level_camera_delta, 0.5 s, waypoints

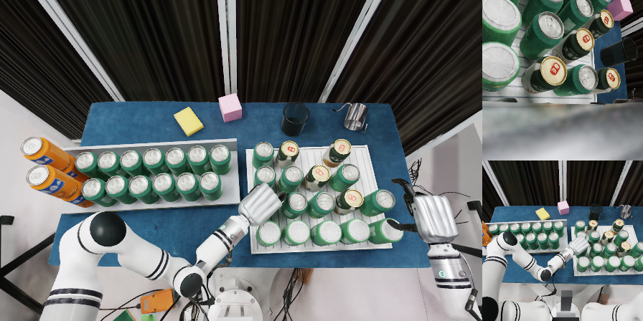R 401 662 151, -52 73 45, -1 -53 85, 101, tips -29 69 141, -34 155 141, -42 84 99, -60 84 95, -65 80 62. L 75 755 170, 23 96 14, 82 -27 50, 95, tips 20 70 141, 30 153 142, 34 83 89, 46 79 72, 62 74 65. Camera 861, 0 93 38, 100 0 0

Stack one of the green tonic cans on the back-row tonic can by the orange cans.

R500500500500500500493i500499500 L501502498500501500457t499512494i501485501
